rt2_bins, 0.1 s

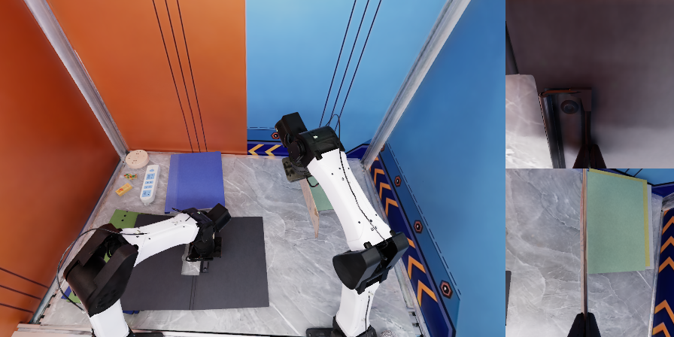R 402 -210 291, 47 -24 -85, 9 -94 32, 2. L 247 96 16, 0 1 -100, 2 -100 -1, 4. Camera -56 -40 835, 65 -2 -76, -2 -100 1

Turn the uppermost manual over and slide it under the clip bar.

0 118 127 127 141 131 127 254 128 128 128 128 128 128 255
